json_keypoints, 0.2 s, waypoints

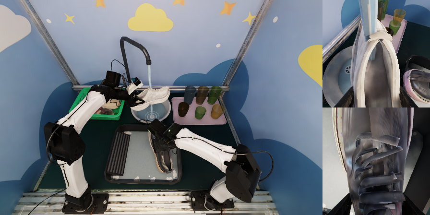R 234 -67 107, 24 9 -97, 25 -97 -3, 69. L 465 58 241, 31 -77 -56, -92 -39 4, 59. Camera -59 -40 794, 63 -3 -77, -2 -100 2
{"right": {"points": [204.8, -78.4, 223.5, 222.6, -24.3, 108.9, 244.5, -110.6, 106.1]}, "left": {"points": [428.6, 150.4, 307.8, 429.0, 42.2, 242.5, 501.9, 73.3, 239.5]}}

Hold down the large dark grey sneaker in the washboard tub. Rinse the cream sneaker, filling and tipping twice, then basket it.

{"right": {"points": [204.8, -78.4, 223.4, 227.7, -44.3, 108.1, 239.4, -90.5, 106.6]}, "left": {"points": [429.5, 149.7, 309.1, 449.4, 50.0, 242.6, 484.9, 65.3, 241.5]}}
